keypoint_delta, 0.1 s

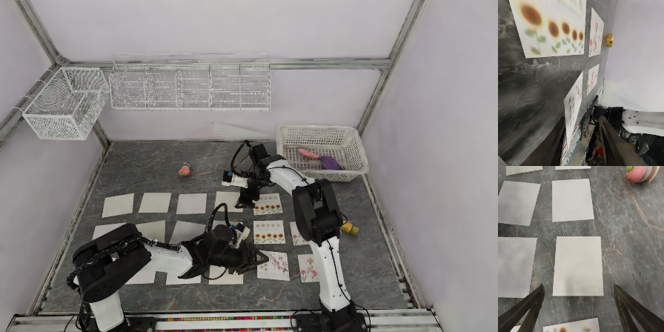R -32 837 536, -58 81 2, 3 0 100, 91. L 43 831 284, 88 47 4, 47 -88 5, 45. Camera 883, 1 78 63, 100 -1 0

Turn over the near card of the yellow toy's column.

R499509498501502496506505505 L499500500503497501498505502
